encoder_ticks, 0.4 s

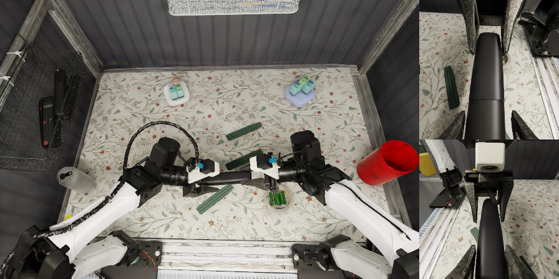R joints 22 72 37 -6 -62 -38, 206 -55 181, -3 96 -29, 100 3 -1, 32. L joints -33 73 39 -11 44 33, 201 32 151, 4 -86 -51, -100 -5 1, 49. Camera -1 -3 868, 42 7 -90, 2 -100 -6
2297,2863,2465,1982,1338,1617,32,1671,2875,2494,1928,2553,2429,49

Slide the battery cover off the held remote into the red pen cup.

2297,2863,2465,1982,1338,1617,0,1718,2880,2386,2234,2687,2315,49
